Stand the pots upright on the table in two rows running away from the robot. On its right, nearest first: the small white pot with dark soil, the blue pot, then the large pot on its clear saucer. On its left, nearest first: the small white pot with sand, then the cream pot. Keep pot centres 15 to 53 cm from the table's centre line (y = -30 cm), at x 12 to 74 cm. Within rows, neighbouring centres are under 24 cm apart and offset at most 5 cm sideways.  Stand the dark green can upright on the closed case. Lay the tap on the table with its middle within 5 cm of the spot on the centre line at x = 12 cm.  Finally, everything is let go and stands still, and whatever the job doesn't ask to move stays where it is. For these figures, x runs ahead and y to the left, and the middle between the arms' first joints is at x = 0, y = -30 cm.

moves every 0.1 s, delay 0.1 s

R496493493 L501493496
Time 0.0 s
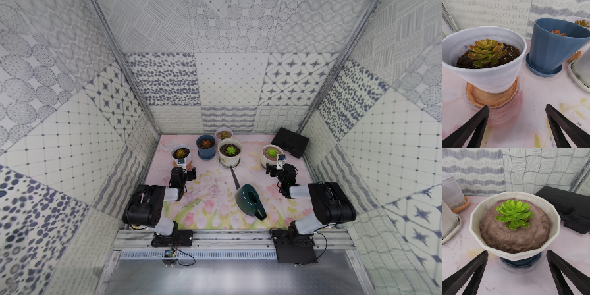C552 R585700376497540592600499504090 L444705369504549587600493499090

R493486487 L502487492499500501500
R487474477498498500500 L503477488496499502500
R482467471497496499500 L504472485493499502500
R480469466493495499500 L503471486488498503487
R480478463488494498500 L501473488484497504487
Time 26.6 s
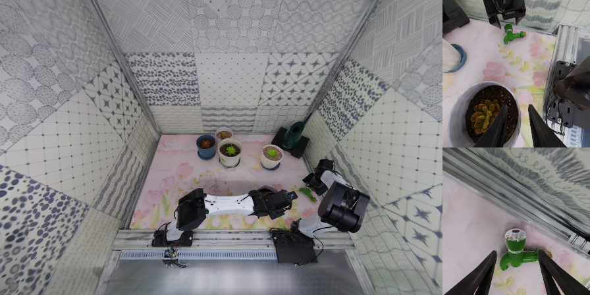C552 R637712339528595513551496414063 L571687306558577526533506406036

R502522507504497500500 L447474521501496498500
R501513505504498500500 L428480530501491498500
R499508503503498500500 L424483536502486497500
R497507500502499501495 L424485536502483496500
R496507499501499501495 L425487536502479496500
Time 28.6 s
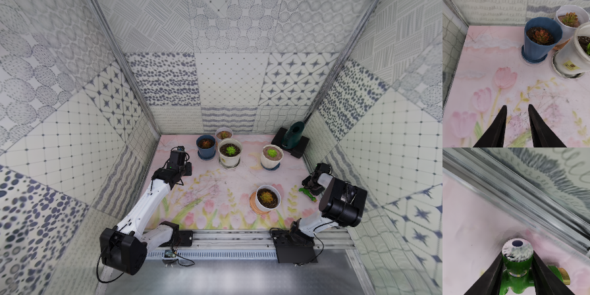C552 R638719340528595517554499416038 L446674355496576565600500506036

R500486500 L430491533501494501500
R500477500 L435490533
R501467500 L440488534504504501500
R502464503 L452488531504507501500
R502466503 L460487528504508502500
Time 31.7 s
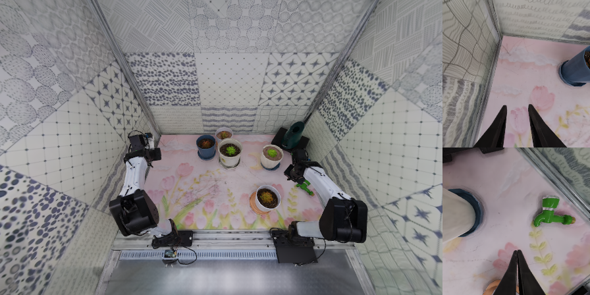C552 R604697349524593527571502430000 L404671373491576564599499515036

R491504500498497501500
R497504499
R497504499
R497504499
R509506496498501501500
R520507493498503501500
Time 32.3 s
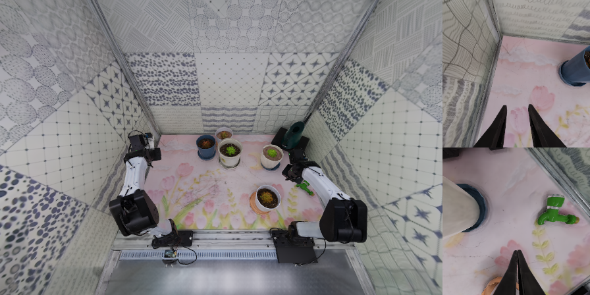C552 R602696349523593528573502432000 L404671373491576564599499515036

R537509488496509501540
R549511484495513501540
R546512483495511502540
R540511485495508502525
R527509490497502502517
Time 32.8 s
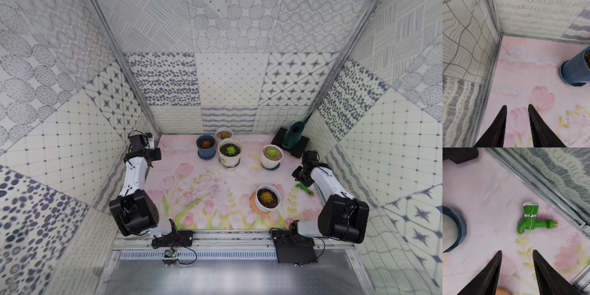C552 R618698344527594520561499421053 L404671373491576564599499515036

R519507494498499501505
R509504499
R504503502
R502503503
R502503503
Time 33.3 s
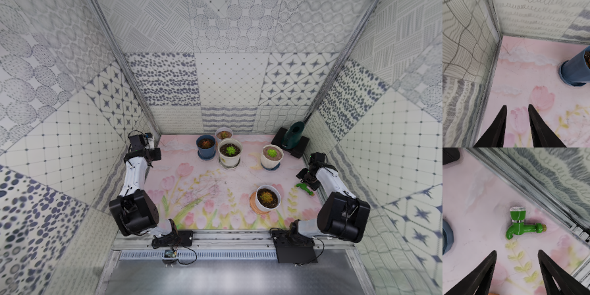C552 R624700342527595517560497420063 L404671373491576564599499515036

R502502502
R502502502
R501502502
R501502501
hold
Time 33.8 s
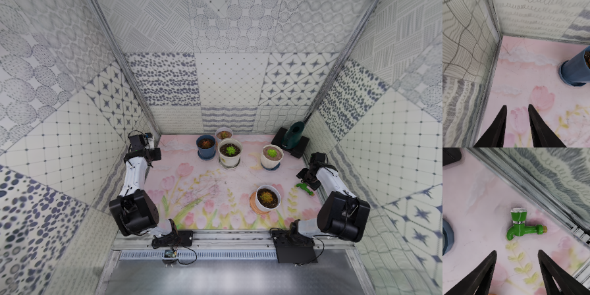C552 R624700342526595518561498421063 L404671373491576564599499515036

hold
hold
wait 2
R507504504
R516508509500499500500
R525519516500498500500
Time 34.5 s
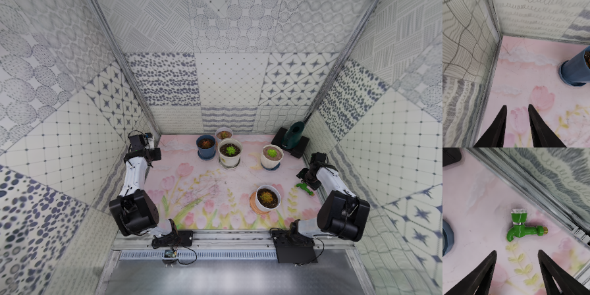C552 R625701343526595517561498421063 L404671373491576564599499515036

R530524523502496500500
R524529523503495499500
R517530520504495498500
R509526516505495498500
R504526509504497499500
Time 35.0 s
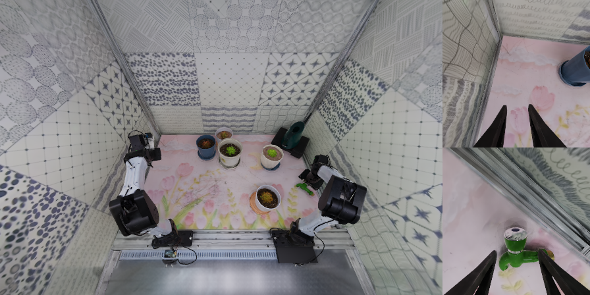C552 R634713347524596516563498422063 L404671373491576564599499515036

R502520505
R501515504
R501508503501499499492
R500505501501500499491
R499504499500500500495
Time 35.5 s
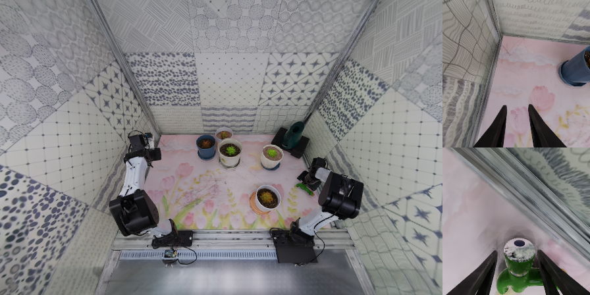C552 R635719349524595520564499423058 L404671373491576564599499515036

R499504498
R498504497
R498504497
R498504497499500500491
R499503498499500500491
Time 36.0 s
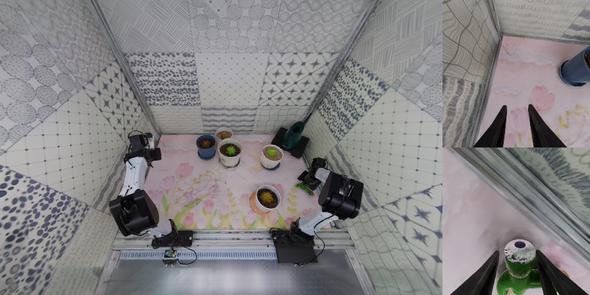C552 R635720349525595520564499423054 L404671373491576564599499515036

R499501499499500500494
hold
hold
hold
R501500500500500500460
R501500500500500500460
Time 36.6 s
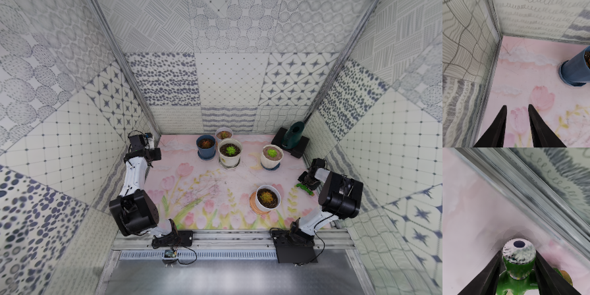C552 R635720349524595519564499423042 L404671373491576564599499515036

R500500500500500500463
R500500500500500500463
R500500500500500500463
R500493500
R500486500
R500476500
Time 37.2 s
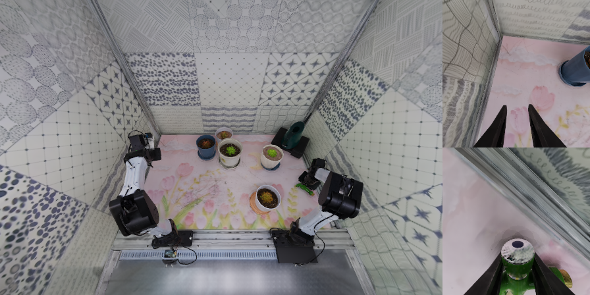C552 R635720349524595519564499423038 L404671373491576564599499515036

R501467501
R502464504
R502466504503500498490
R501476502
R500484500
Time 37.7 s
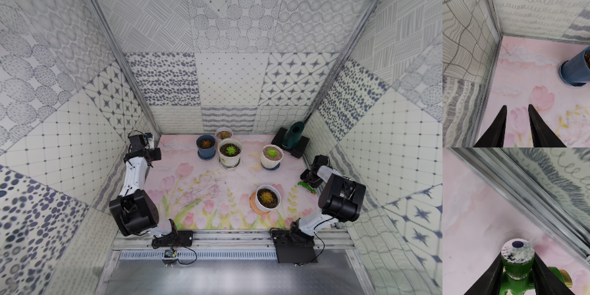C552 R635714349524596518564498423038 L404671373491576564599499515036

R501486501
R502486503503500498490
R503486504503500498490
R503485505504500498490
R503487505503500498490
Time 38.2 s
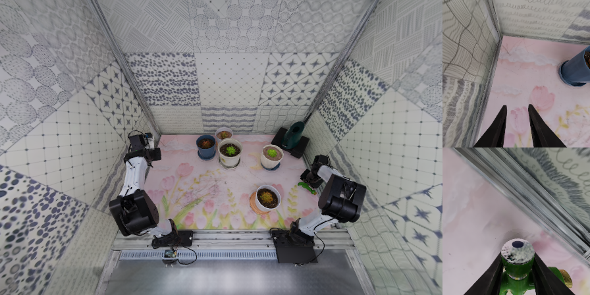C552 R634713348523596517564498423038 L404671373491576564599499515036

R503490504503500498490
R501496502
hold
hold
hold
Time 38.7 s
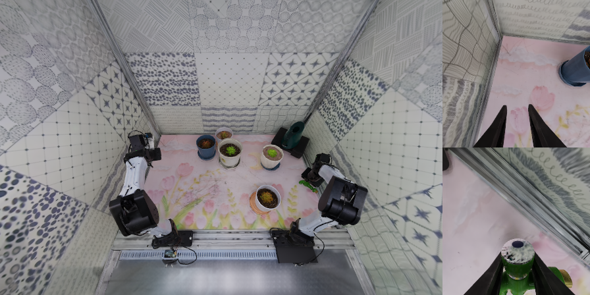C552 R635709349525595520564499423038 L404671373491576564599499515036

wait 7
R490497500
R479493500
R458486501500497501490
R442482500499496501490
R429481500498493502490
R423482498497491502490
R421486499496489501490
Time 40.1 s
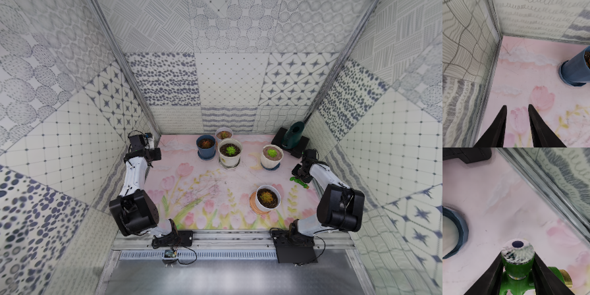C552 R615702353523594525572500431038 L404671373491576564599499515036

R422487503496487500490
R424488510498486500490
R425490515498485500490
R425499516497484499490
R424505517496482498490
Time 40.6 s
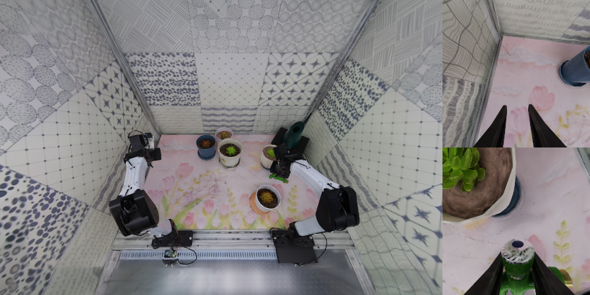C552 R581696357515594530588501453038 L404671373491576564599499515036

R423506512497481498490
R423504509498480498490
R423502497498480498490
R423502487498479498490
R428503469498480498490
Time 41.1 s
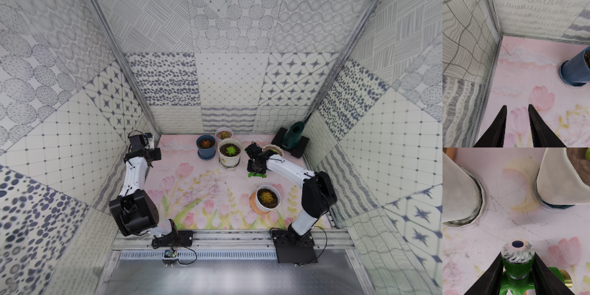C552 R547697361505594533598501482038 L404671373491576564599499515036

R433505457498481497490
R443507446498483497490
R449509440498485497490
R458515435498488497490
R466521430498491497490
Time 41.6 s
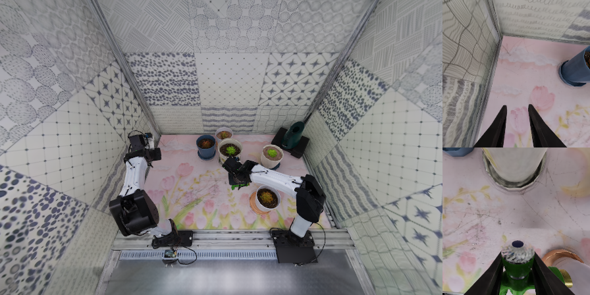C552 R519697341495594533599501512038 L404671373491576564599499515036

R476528433498496497490
R479529439
R485534454501504499490
R490540465501506499490
R496544481501506498490
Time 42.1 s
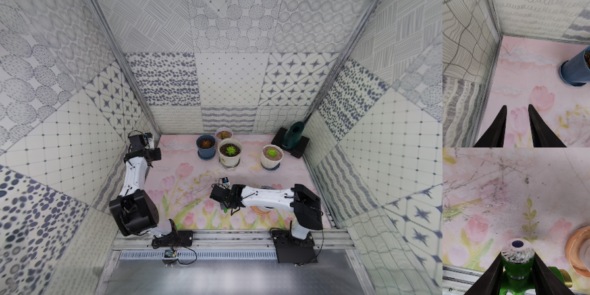C552 R508705315493595530597500522038 L404671373491576564599499515036

R500543491501505498490
R499533498501504499490
R499525500502503500490
R499517500
R501513499
